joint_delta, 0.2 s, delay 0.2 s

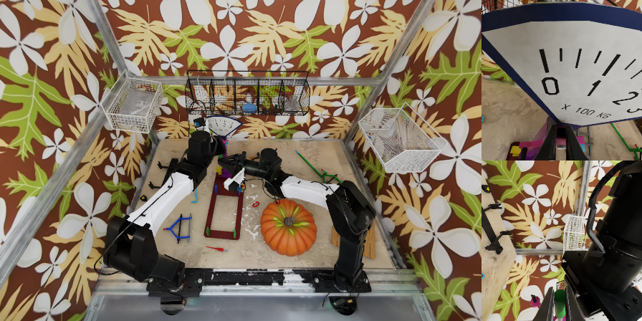R joints 42 111 73 40 -33 -89, 356 139 286, 25 97 2, 0 -3 100, 11. L joints -20 83 68 -1 -7 -27, 451 158 315, 93 -23 -29, -9 -91 41, 10. Camera -118 66 881, 63 0 -78, 0 -100 0

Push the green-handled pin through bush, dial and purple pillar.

R500508516481504492489 L500500500501500500490
